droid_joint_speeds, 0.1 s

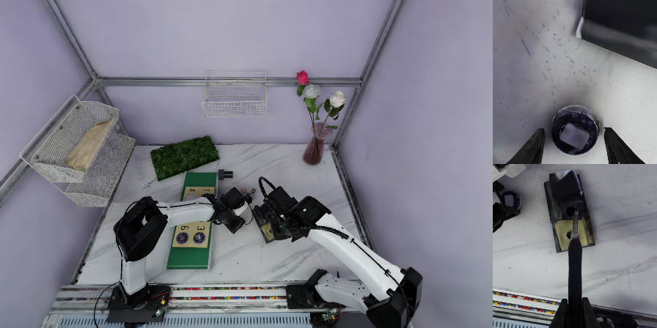R joints 40 64 62 -74 9 27, 174 -189 177, 27 3 -96, 20 -98 2, 13. L joints -49 112 71 -30 -1 0, 277 -18 22, 22 -24 -94, -76 -66 -1, 57. Camera -126 -59 897, 63 -1 -77, -1 -100 0

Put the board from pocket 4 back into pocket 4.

[0.00, 0.00, 0.00, 0.00, 0.00, 0.00, 1.00, 0.00, 0.00, 0.00, 0.00, 0.00, 0.00, 0.38]
